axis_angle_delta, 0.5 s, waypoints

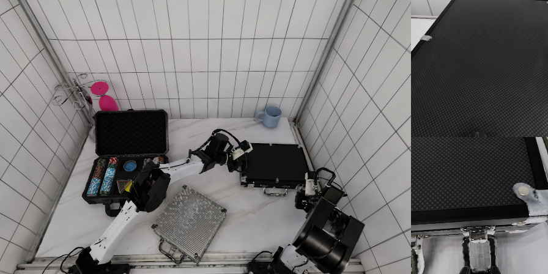R 277 -461 38, 71 -8 -70, -13 -99 -2, 16. L 423 -246 76, 16 -89 -42, -99 -16 -4, 0. Camera -126 -59 881, 65 -1 -76, -1 -100 -1

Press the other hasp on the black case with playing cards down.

right position: 1.8 -0.3 -1.9; rotation: -0.55 -0.74 0.39 1.5; gripper: 1.7
left position: -0.7 0.7 -2.8; rotation: 0.78 0.62 0.01 4.8
